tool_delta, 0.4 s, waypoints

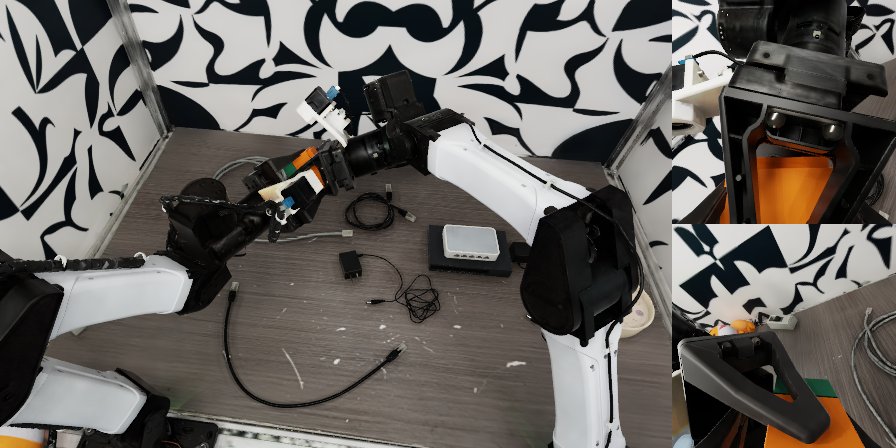R -59 470 490, -93 35 -6, 11 45 89, 58. L -40 464 492, 70 -9 71, 55 70 -46, 64. Camera 723, 0 77 64, 100 0 0

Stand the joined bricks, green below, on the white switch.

R495510496495500502501 L495501499501497500487
